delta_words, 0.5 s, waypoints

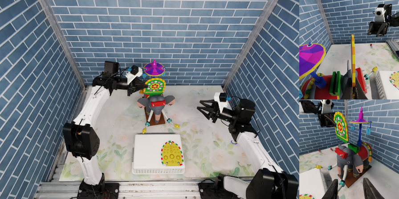R 266 581 449, -87 6 50, 50 1 87, 40. L -14 530 532, 96 24 12, 10 10 -99, 4. Camera 882, 1 77 64, 100 -1 0

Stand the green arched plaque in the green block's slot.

R right 0 tipaway 0 open 1 L right 17 down 31 away 44 tipaway 15 ccw 3 tipright 2 close 4
